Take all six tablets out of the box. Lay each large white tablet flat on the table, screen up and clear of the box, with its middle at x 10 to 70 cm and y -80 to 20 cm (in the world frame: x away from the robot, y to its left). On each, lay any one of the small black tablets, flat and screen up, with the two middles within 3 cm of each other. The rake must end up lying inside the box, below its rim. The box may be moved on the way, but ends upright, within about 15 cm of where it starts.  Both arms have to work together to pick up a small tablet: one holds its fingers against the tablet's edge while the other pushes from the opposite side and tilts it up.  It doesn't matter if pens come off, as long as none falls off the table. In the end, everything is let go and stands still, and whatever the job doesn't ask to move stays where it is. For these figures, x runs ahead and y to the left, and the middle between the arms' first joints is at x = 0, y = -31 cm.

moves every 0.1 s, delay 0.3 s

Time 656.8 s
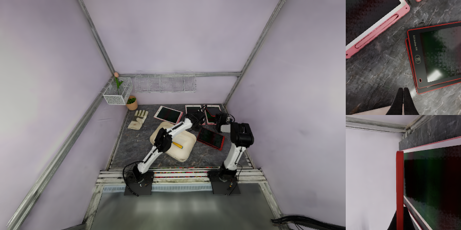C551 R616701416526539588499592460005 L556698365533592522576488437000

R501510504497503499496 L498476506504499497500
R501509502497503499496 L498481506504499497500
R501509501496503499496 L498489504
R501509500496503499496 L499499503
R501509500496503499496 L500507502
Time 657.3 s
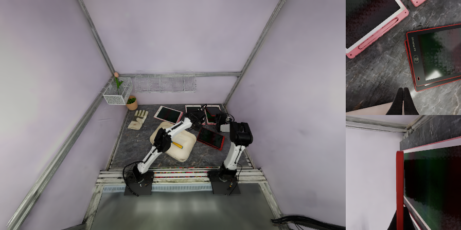C551 R616701418526538589499592461005 L556691366536590525576487436000

R501509500496503499496 L499510502
R501508500496503499496 L499510502
R501508498497502499496 L499509501
R502508497497502500496 L500507501
R502508497497501500496 L500505501
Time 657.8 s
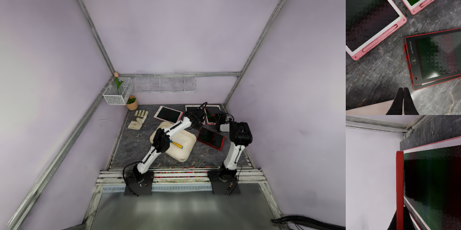C551 R616701418527538589499592461005 L556690366537589526576487436000

R502508497497501500496 L500504501
R502508497497501500496 L500505500
R502507497 L500505500
R502506497 L500505500
R502506497 L500505500
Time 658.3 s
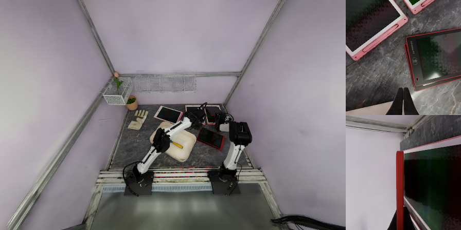C551 R616701419528538588499592461005 L556690366537589526576488436000

R502506498 L500504500
R501505498 L500504500
R501505498 L500504500
R500505498 L500503500
R500505498
R500505498
R500505498 L500498500
R500505498 L500497500
R500505498 L500498500
R500505498 L500498500
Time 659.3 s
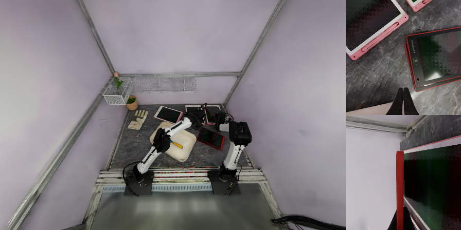C551 R616701419528538588499592461005 L556692366536590526576488436000

R500505498 L500498500
R500503500493500500540 L500498500
R500502501488500501540 L500498500
R499501502486499501527
R499480511493498500500
R498482507498498500500
R498488501502498499500
R498494498498498499500
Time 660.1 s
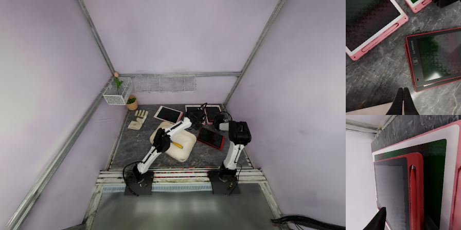C551 R616715413528563573496576436044 L556691366536590526576488436000

R498500495492498500500
R498504491487498500500
R498507488484498500500
R498508486484497500500
R498508485483497500500
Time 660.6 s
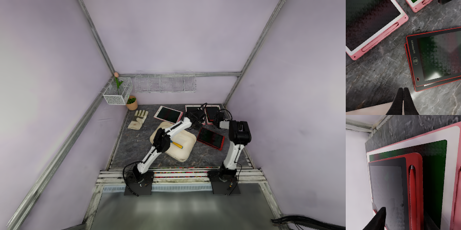C551 R616716413528567569496572431044 L556692366536590526576488436000

R497507480484497501500
R496506475485497501500
R495495475486498501500
R495484474486498502500
R495469478488498502500
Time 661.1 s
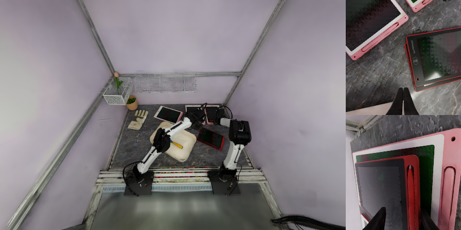C551 R617717409529578556497559420045 L556692366536590526576488436000

R496453486492498502500
R496451498499497501500
R498442505507491500500
R498440505511484500500
R498443500511479501500
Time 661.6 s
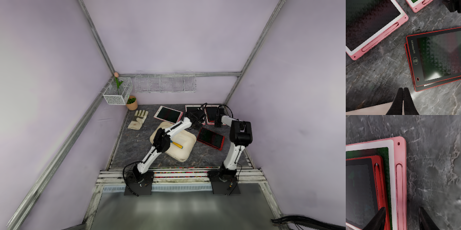C551 R615719393526592530496532405045 L556692366536590526576488436000

R498450497510476502500
R496458495508474503500
R494462496508473503500
R494463496508472503500
R495463497509472503500
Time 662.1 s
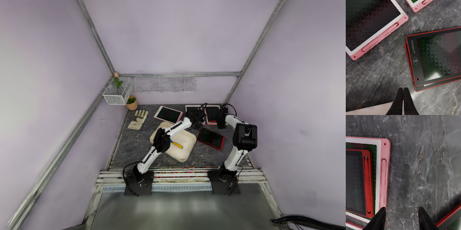C551 R615712380517596523516520403045 L556692366536590526576488436000

R495464497510473502500
R495466497510473502500
R495469496510473502500
R497470497509473502500
R497473496509473502500
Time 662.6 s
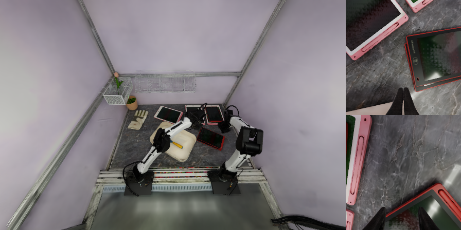C551 R613710367505599513543510410045 L556692366536590526576488436000

R497474496509472502500
R497478494509473502500 L494505496498500502500
R498480495509473502500 L488511493496500505500
R499484497510475502500 L491526495496500505500
R500487502511478501500 L495536498497500504500
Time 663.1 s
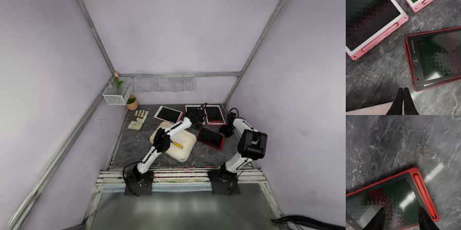C551 R611710353497600500567502426045 L556692366536590526576488436000

R500488506513481501500 L501539500
R501486515516486500500 L504529503
R503490520517489500500 L508526506
R504493523518491499500 L509527507
R504496524518493499500 L508530506
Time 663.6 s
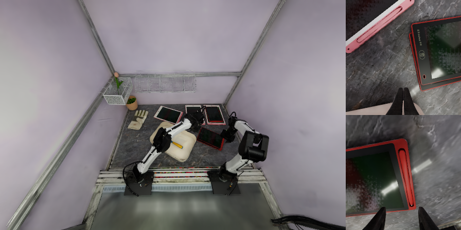C551 R610712342494599489582499443045 L554701365532592523577489437000

R505496527519494499500 L506529505
R506494531520495498500 L506522505
R507493533520496498500 L507516505
R507493534520496498500 L507514505
R507494533520497498500 L507514505
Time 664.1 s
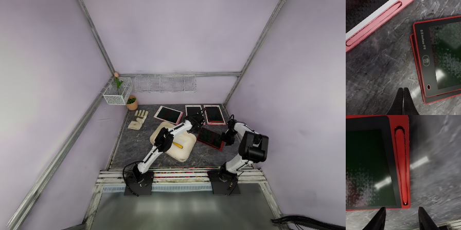C551 R609715337492599485586499450045 L556708366531592522577489437000

R507495532519497498500 L506514505
R507495532519498498500 L506513504
R507492534519498498500 L505511504
R507491535519499498500 L504508503
R507490535519499498500 L503506503
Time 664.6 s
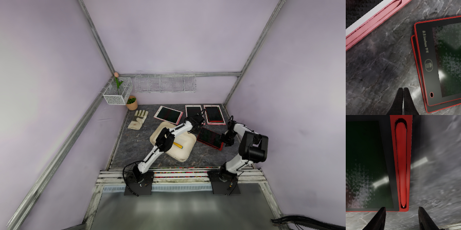C551 R609717336492599485588500453045 L557711367532592522577489437000

R507490535519500498500 L503506502
R507490535519500498500 L503506502
R507490533518500498500 L503506502
R506491530516500498500 L502506502
R505493525513500498500 L501505501
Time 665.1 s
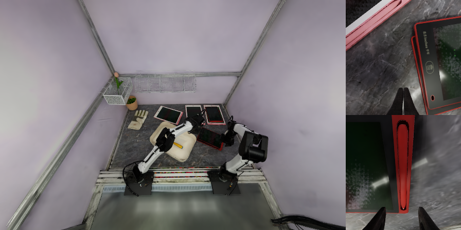C551 R609717338493599487588500453045 L558712368532592523577489437000

R504495519509500499500 L501502501
R503497513506500499500
R502498508504500499500
R502498505
R501498502
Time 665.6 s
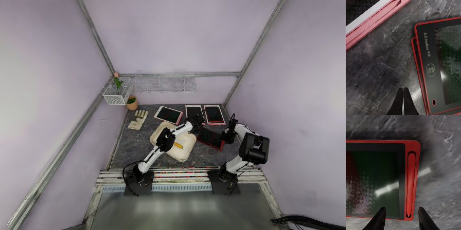C551 R610716344493600499588506454045 L558713368532592523577489437000

hold
hold
hold
hold
hold
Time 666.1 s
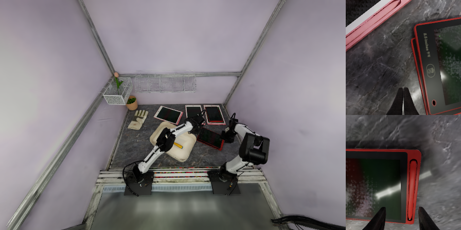C551 R611715346494600502589506454045 L559713368532592523577489437000

L501505502
L503509505
R502508499 L505513507
R504515499500500501500 L504515508499499501500
R504519499 L501513505
R501523497 L498509501
R498524494496499502500 L495507497498499502500
R497524492495499502500 L494507496498499502500
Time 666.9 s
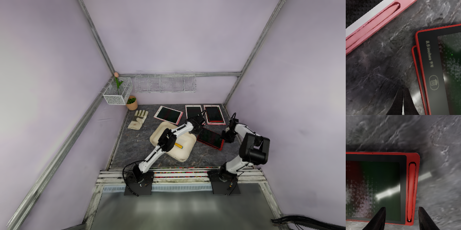C551 R612716347495600505588507453045 L561718371533591524577489437000

R488519498497499504500 L493512495497499503500
R479515503499499506500 L491516493496499504500
R475512505499496506500 L488524489494500506500
R474512504498493505500 L486532485492500508500
R477512501497488503500 L484539482490500509500
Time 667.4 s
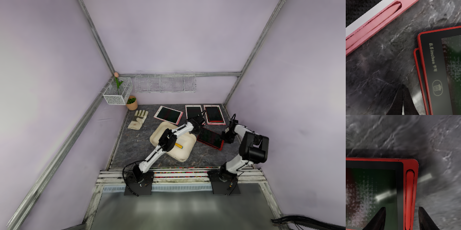C551 R612719348494600505588508454045 L561718371533591524577489437000

R479511501497484502500 L482546478489501511500
R489510497499485506500 L482546479489501511500
R497510494500488511500 L482546479489500511500
R500510493499492510500 L481545480489500511500
R499511492498495508500 L481546480489500511500
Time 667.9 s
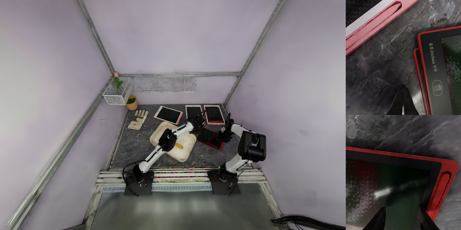C551 R604720350490599504594511467045 L561718371533591524577489437000

R491510495498495506500 L483545479489501510500
R488509498498496506500 L485545477489501509500
R485508500499497506500 L487544476489502509500
R484508502499497506500 L488544476489502509500
R484507504500497506500 L490543475488502508500
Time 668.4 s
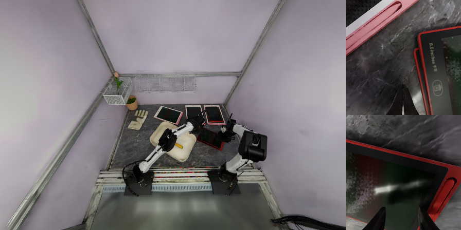C551 R605719350482598507594519473045 L561718371533591524577489437000

R483506506500497506500 L492543473488503507500
R486505506501498506500 L491543474488503507500
R488504506501499505500 L491543474488503507500
R491503505501499504500 L491543474488503507500
R493501504 L491543474488503507500
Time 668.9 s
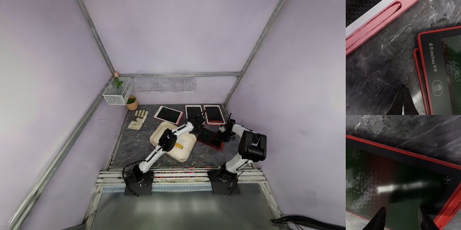C551 R601719351478597508594524476045 L561718371533591524577489437000

R494499503 L491543474488503507500
R494497503 L491543474488503507500
R494497500 L491543474488503507500
R495497497498500501500 L491543474488503507500
R494496496 L491543474488503507500
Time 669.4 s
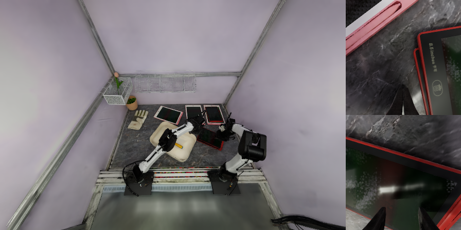C551 R600718353477597511594525477045 L561718371533591524577489437000

R495493496 L491543474488503507500
R495494498 L491543474488503507500
R495497498 L491543474488503507500
R495500497 L491543474488503507500
R495501497 L491543474488503507500
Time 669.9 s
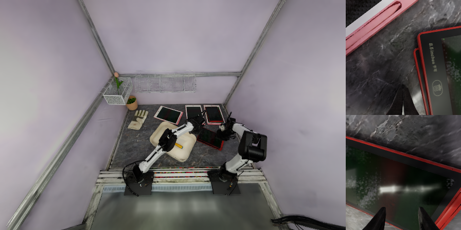C551 R600715353476597511594526477045 L561718371533591524577489437000

R495501497 L491543474488503507500
R495501498 L491543474488503507500
R496501498 L491543474488503507500
R498501498 L491543474488503507500
L491543474488503507500
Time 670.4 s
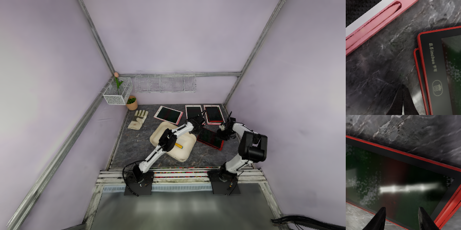C551 R600715353476597510594526477045 L561718371533591524577489437000

L491543474488503507500
L491543474488503507500
R502495498 L489532484492501507500
R504488497499500499500 L486521494495499506500
R505488498 L486520495496498506500
R515488493499501497500 L489509496497499504500
R522493487497501496500 L494499496498499502500
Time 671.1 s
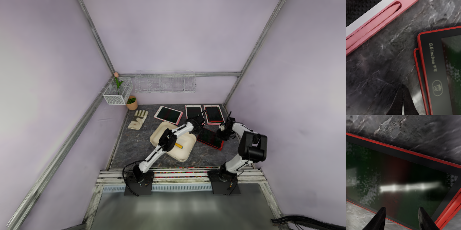C551 R599714352476597508594526476045 L561718371533591524577489437000

R527496483496501495500 L496492497498499501500
R522497486497500495500 L496491497
R517502490498498496500 L495489496
R514505492498498496500 L493492495
R514508492498499497500 L491494493
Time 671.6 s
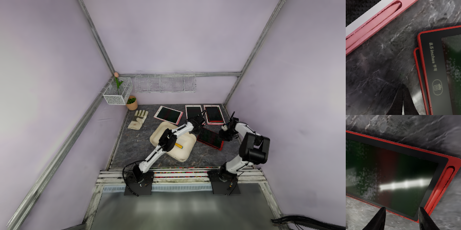C551 R605712348479597506594522473045 L561717372533591524577489437000

R512510492498499497500 L491493493
R511512492498499498500 L492488494
R510513492498499498500 L493483495
R510513492498499498500 L492482494
R510514493497499498500 L493481494
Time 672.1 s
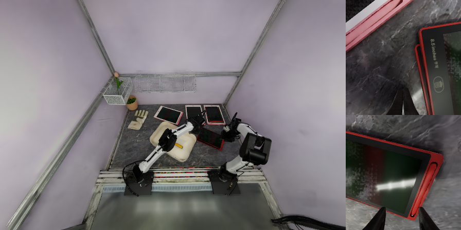C551 R608712346481598505594520473045 L560718371531592522577489437000

R508512494498499498500 L495481496
R507511495 L496480498
R505511495 L497481498
R505510495 L497481498
R505509496 L497481498
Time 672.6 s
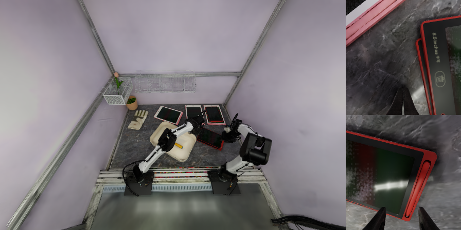C551 R610714345482598505595519474045 L559718369530593522577489437000

R505509496 L497481498
R504508496 L498481499
R502506497 L499485500
R501503499 L499493499
L499502498
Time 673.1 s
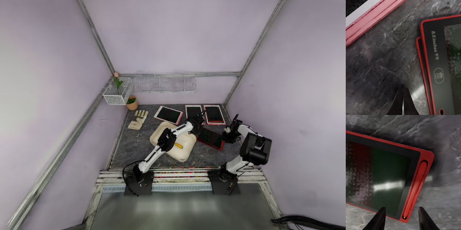C551 R611716344483598504595518474045 L558714369532592523577489437000

L498507497
L499507498
L499506498
L500504499
L501503500
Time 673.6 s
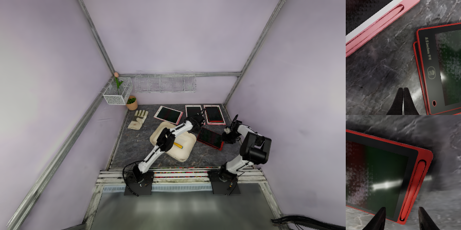C551 R611716344483598504595517474045 L558713369532592523577489438000

L500503500
L500503500
L501503500
L501503500
L501503500
L501503500
L501503500
L501503500
L501503500
L501502500
L503507502
L505511503
R500503501499506498500 L506514504
R500506503497512495500 L507514504
R501508504497517492500 L505510504
R501511505496520491500 L503506503
